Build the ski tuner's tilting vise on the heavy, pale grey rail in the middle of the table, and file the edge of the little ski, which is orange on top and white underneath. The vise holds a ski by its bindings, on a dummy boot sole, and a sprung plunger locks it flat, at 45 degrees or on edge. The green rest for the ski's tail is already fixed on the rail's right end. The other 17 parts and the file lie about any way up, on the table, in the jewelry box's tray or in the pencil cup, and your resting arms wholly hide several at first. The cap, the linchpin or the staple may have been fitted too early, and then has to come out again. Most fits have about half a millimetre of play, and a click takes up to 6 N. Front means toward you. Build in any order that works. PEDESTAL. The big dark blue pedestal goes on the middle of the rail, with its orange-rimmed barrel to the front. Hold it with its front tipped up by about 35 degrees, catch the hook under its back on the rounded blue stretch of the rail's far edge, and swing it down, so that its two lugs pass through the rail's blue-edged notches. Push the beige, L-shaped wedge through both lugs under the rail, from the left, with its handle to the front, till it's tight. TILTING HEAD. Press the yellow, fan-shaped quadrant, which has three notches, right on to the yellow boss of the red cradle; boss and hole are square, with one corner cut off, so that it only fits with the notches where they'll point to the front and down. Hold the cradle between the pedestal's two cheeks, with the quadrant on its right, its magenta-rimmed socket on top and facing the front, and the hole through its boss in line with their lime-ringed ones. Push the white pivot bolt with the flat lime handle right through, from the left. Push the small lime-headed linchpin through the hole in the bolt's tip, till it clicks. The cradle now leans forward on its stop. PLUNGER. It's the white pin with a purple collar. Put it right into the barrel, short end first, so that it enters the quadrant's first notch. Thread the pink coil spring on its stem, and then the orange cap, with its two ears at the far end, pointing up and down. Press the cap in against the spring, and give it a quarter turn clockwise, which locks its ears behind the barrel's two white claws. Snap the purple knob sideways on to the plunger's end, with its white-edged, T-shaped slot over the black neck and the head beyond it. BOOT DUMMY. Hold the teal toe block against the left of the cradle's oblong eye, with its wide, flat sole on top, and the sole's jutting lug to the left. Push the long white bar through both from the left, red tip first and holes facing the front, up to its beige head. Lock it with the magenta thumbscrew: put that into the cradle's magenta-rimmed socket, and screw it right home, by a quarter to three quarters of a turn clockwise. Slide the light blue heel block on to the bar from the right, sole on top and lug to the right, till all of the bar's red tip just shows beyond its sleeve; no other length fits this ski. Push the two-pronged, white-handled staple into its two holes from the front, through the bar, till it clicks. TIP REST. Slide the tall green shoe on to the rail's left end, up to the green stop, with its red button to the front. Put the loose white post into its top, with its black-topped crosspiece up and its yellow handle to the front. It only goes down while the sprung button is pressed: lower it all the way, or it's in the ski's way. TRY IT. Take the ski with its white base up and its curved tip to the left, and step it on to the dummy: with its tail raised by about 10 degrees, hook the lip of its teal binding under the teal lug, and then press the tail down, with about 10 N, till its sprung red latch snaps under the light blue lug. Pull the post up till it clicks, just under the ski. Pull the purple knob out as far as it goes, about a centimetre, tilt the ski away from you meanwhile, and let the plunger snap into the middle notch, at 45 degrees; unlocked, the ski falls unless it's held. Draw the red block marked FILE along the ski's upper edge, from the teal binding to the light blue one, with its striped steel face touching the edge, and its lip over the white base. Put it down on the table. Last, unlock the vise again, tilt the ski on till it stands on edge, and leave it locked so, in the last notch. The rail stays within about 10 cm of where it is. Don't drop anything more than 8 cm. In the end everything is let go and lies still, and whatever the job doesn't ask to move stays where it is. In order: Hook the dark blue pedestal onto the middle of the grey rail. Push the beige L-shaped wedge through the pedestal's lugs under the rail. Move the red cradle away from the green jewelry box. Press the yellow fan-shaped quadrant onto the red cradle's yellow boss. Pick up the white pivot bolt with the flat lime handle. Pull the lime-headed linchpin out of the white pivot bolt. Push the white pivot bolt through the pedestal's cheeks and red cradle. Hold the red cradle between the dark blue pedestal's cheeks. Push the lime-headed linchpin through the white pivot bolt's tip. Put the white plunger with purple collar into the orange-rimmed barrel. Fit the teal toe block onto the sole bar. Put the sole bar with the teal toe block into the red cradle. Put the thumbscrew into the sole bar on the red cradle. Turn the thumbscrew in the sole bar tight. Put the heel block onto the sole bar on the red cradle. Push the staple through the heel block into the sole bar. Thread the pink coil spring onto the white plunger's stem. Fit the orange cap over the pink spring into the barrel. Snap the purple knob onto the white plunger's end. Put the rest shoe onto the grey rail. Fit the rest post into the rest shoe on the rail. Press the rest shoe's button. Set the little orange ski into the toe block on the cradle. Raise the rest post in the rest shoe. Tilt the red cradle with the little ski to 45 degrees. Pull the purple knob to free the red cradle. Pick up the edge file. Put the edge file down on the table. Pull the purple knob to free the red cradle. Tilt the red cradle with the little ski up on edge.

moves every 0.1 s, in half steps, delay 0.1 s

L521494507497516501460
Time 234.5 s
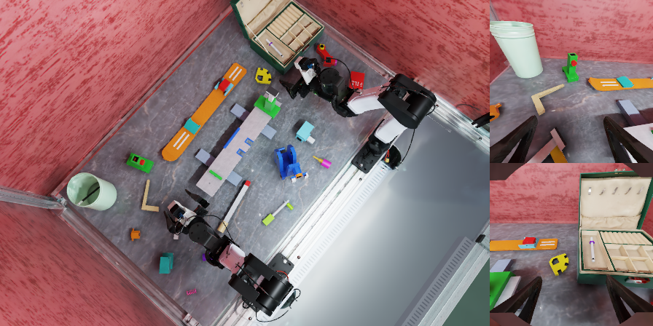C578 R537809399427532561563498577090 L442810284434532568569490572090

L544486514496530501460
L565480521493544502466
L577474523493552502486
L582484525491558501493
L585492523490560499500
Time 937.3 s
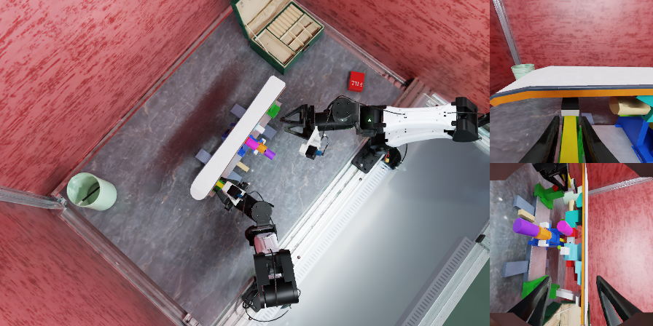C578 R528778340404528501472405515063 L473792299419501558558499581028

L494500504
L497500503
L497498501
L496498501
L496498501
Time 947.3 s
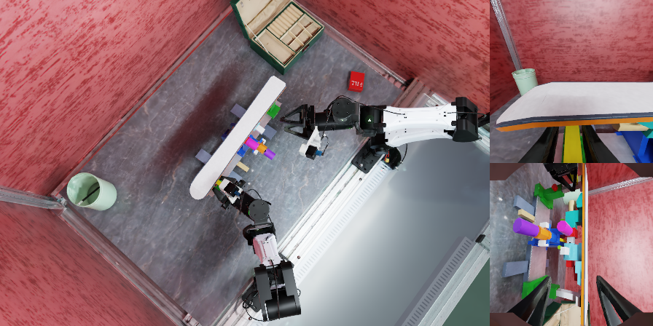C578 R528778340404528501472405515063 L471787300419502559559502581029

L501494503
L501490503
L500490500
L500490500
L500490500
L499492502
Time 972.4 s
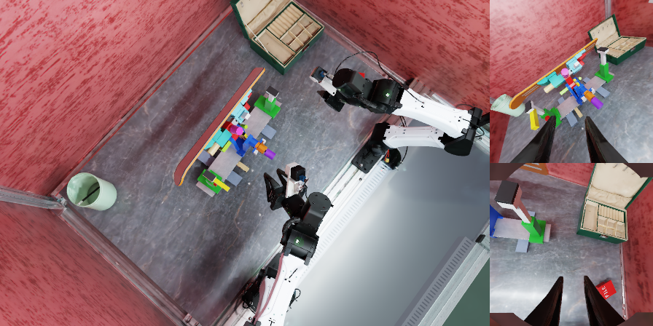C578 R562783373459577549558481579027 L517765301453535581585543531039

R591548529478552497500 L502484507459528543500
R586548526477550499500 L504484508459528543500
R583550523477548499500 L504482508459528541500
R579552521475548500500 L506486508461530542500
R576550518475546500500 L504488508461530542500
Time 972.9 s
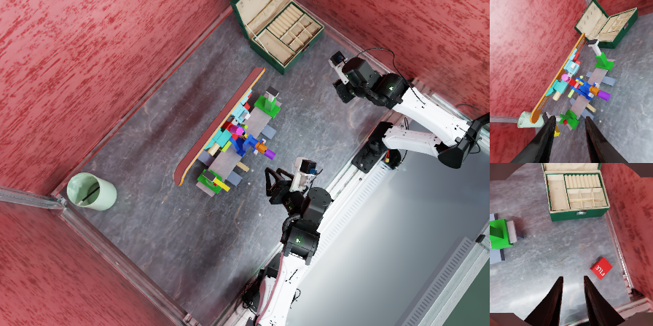C578 R577790382476583551582489556027 L517759302457542580574567505039

R574552520475546500500 L506488508461532542500
R570554518475546500500 L508486509462532540500
R568560518475546500500 L507486511464532539500
R565558519476546503500 L507488511464532539500
R563558520478546503500 L509490511464534539500
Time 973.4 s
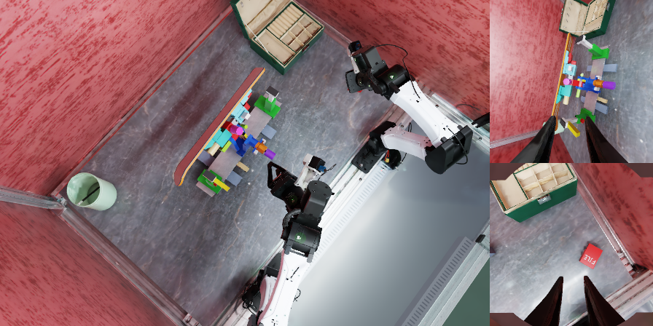C578 R590799389492589544596495527027 L518755303461548578554581477039

R557554525480546504500 L511488512464534539500
R552556527480546504500 L511490512464536539500
R550558527479546506500 L511490512465536537500
R541566530481546507500 L511494512465534537500
R531572533482546505500 L512496514467536536500
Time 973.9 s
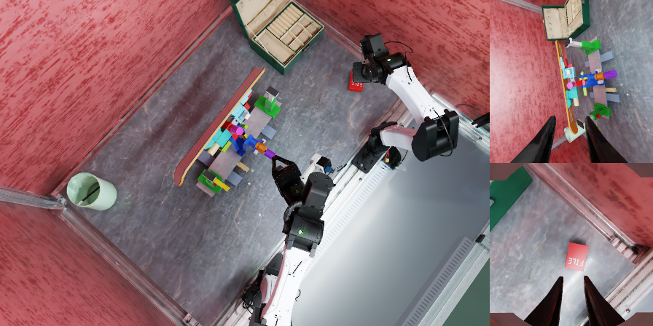C578 R601809397504595533600498496027 L520750305465555576528584453039

R518556523488534505500 L509502511474526527500
R512532508494522504500 L511502512474528527500
R509506499501512504500 L514498515474530529500
R509502492499508502500 L518496523471536531500
R509504486 L519498525469538532500
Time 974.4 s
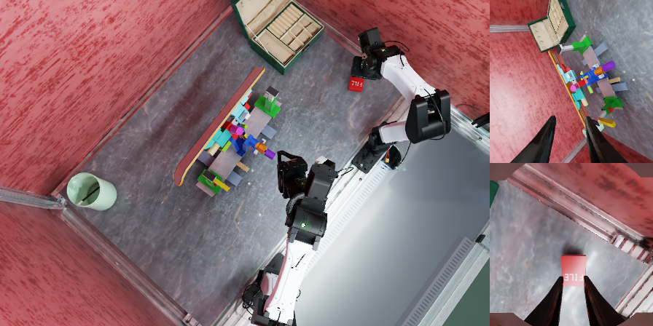C578 R602816401506596528599499483027 L522748308468560574503578438039

R509504484 L528504532468540534500
R509504484 L534508538468542534500
R509504484 L535516541472536527500
R509504486 L530520537479528520500
R506502489 L526520531482520515500
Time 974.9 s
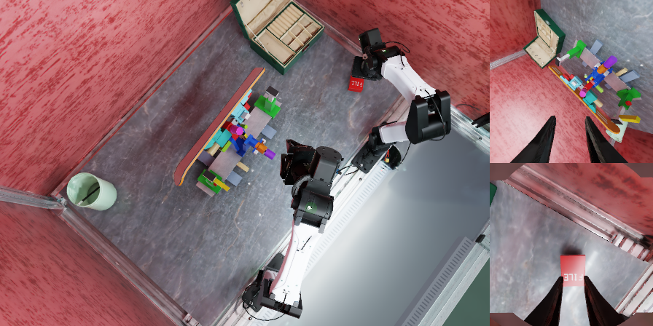C578 R603816400506596528598499481027 L526748315472566570476565428039

R502502492 L523516526488516511500
R501502496 L524512524491514508500
L520514521492512506500
L520512521492510506500
L520512523492510504500
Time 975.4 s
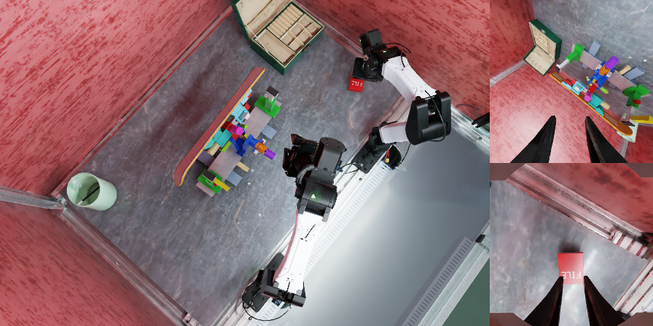C578 R603816399507596526598499481027 L529749319473568569467560427039

L520514523492508504500
L515514518492508504500
L513512513495506503500
L512510508
L511510506
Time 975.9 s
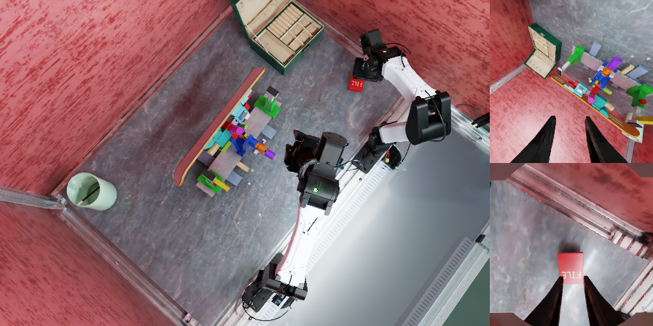C578 R603816399507596526598499481027 L530749321474569568463558427039

L510510507
L508510507
L508508507
L506506506
L505502504
hold
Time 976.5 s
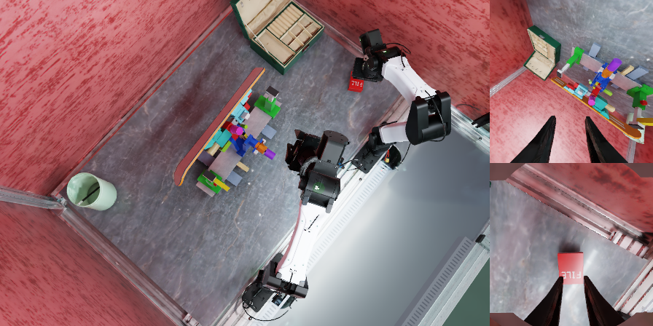C578 R603816399507596526598499481027 L531751322474570567462557427039

hold
hold
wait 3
R500498500500500500540
R500500500500500500540
R498500499500500500529
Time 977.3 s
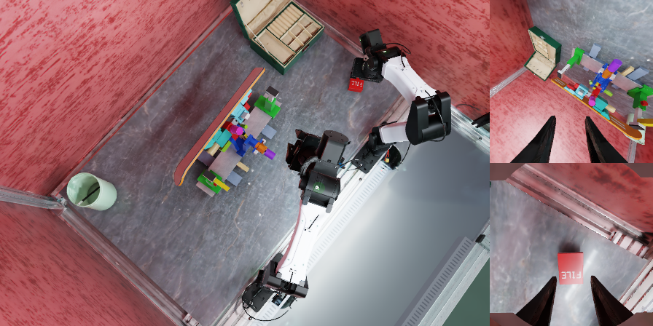C578 R603816399507596526598499481066 L531751322475569567462557427039

R500500500500500500509
R500500500500500500505
hold
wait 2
R499518508
R498534514
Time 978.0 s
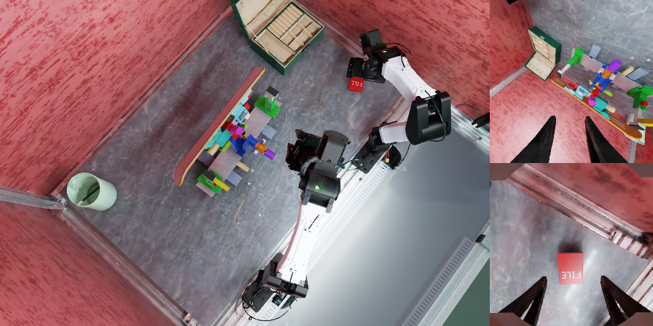C578 R603816399506596527598499481075 L531751322475569567462557427039

R498544518502498501500
R498540520
R497530522
R497524522
R498524518
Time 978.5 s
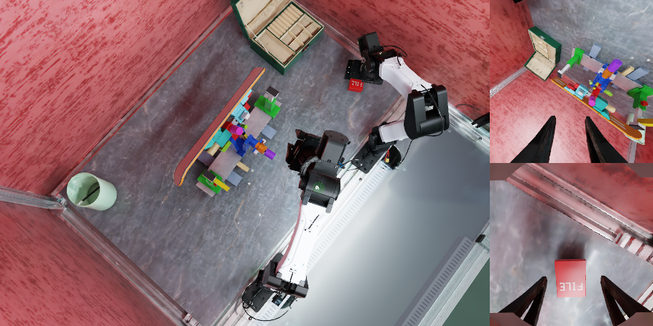C578 R603823401506596527598499481075 L531751322475569567462557427039

R500518513
R498516512
R498518512
R499522510
R500524506
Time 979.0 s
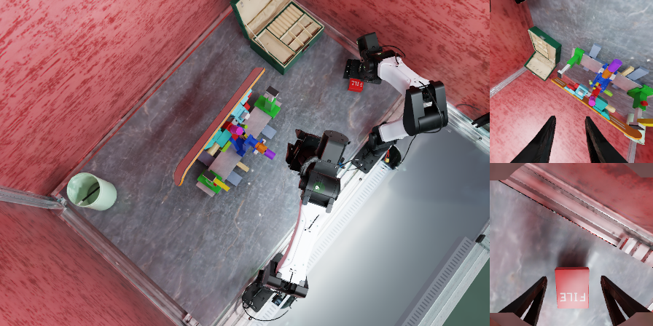C578 R603826403506596527598499481075 L531751322475569567462557427039

R500516506
R500510506
R500506506
R501506504
R499508502
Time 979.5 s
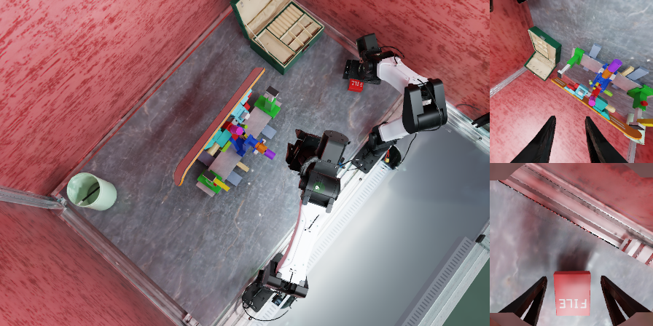C578 R603827403506596528598499481075 L531751322475569567462557427039

R499506502
hold
hold
hold
hold
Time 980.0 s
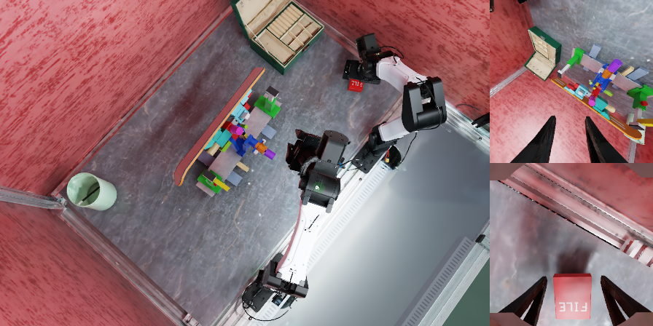C578 R603828404506596527598499482075 L531751322475569567462557427039

R500500500498500499460
R500500500498500499460
R500498500500500500460
R500498500500500500460
R500498500500500500460
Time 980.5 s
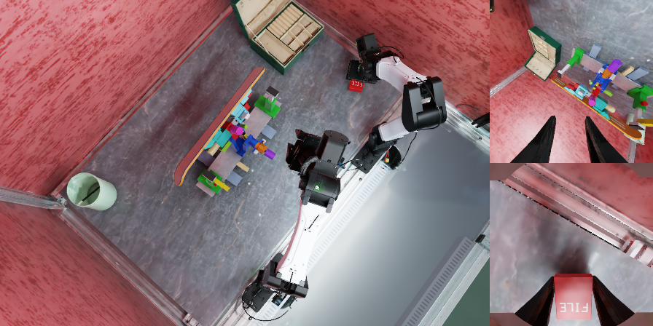C578 R603828404506596527598499482050 L531751322475569567462557427039

R500498500500500500460
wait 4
R497470497 L491516516
R493440496497498501490 L483532532
R492438499 L485534533500498500500
R471432491501490509490 L487526527
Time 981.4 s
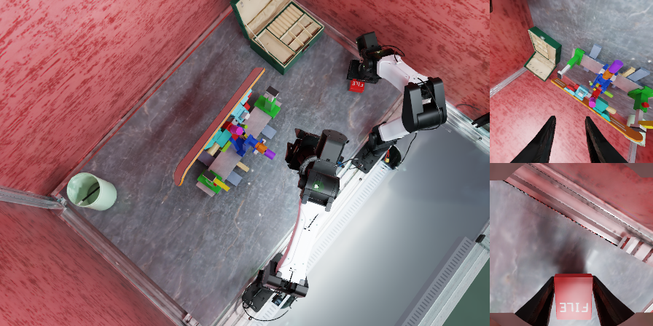C578 R603823404506596526598499482050 L530753323475570567463557427039

R455440469496484513490 L496514520
R452448461493482515490 L497514516
R441448456492478518490 L496516513
R435450454491474520490 L496518513
R428450449491472522490 L496516511
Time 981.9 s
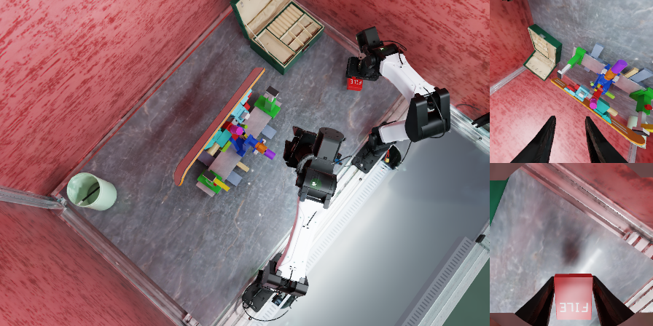C578 R595814398496598522599506492050 L530753325475569568463558427039

R424448448490472524490 L498512508
R423446446490472524490 L499506504
R425448446490472524490
R425448444489472526490
R425448444489472526490
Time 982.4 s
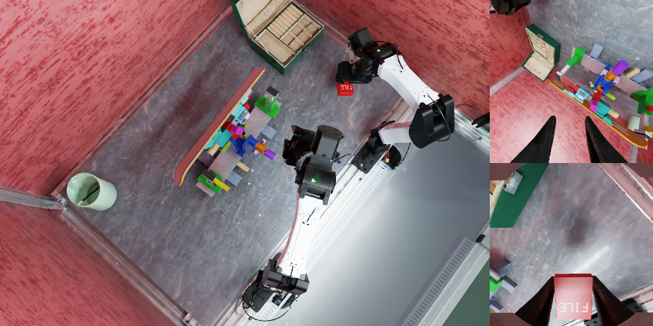C578 R582806389480597513598519508050 L529755326474569567463557427039

R427446445489474526490
R424444444489472526490
R424444444489472528490
R425444444489474528490
R426446443489474528490
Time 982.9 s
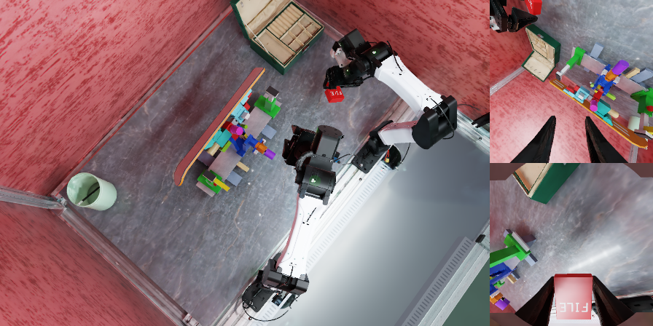C578 R569798379466594501592532524050 L529755326474569567463557427039

R425446440487474527490
R424446442487474527490
R424446444485474527490
R424448444485474527490
R426448443485476527490
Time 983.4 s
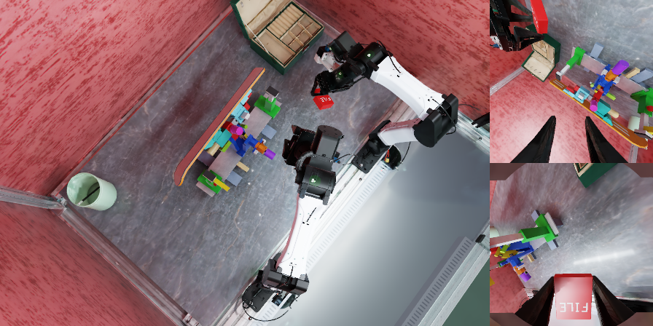C578 R556789370455588489581546537050 L529755326474569567463557427039

R424446442484474529490
R422444441484474529490
R424444444484474529490
R422442443484474529490
R422440443484474531490
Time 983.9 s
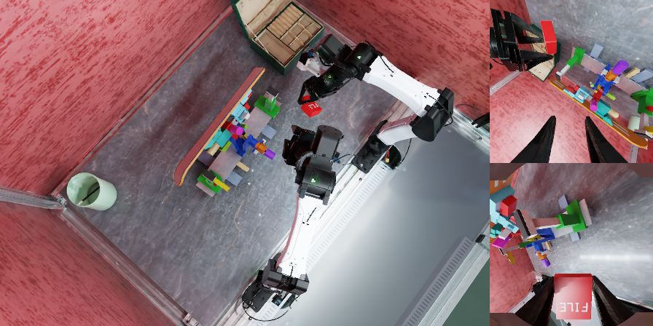C578 R543782360448581474568559544050 L529755326474569567463557427039

R419438444486474531490
R420438443486472531490
R422438443486472531490
R425440444486474531490
R445450457488480525490
